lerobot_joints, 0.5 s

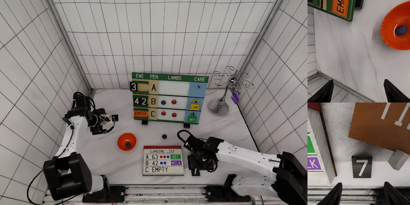R joints 51 71 40 -58 1 51, 115 -167 63, 1 1 -100, -1 -100 -1, 69. L joints 13 78 64 -52 18 95, 317 327 175, 45 -21 -87, -89 -13 -43, 81. Camera -142 57 885, 65 0 -76, 0 -100 -1
{"right_j1.pos": 50.6, "right_j2.pos": 70.8, "right_j3.pos": 40.0, "right_j4.pos": -57.9, "right_j5.pos": 0.5, "right_j6.pos": 51.0, "right_grip.pos": 73, "left_j1.pos": 13.3, "left_j2.pos": 77.7, "left_j3.pos": 64.3, "left_j4.pos": -51.8, "left_j5.pos": 17.8, "left_j6.pos": 94.6, "left_grip.pos": 87}

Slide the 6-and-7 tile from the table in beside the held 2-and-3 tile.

{"right_j1.pos": 50.5, "right_j2.pos": 71.7, "right_j3.pos": 39.7, "right_j4.pos": -57.5, "right_j5.pos": 0.0, "right_j6.pos": 50.5, "right_grip.pos": 74, "left_j1.pos": 13.3, "left_j2.pos": 77.7, "left_j3.pos": 64.3, "left_j4.pos": -51.8, "left_j5.pos": 17.8, "left_j6.pos": 94.6, "left_grip.pos": 87}
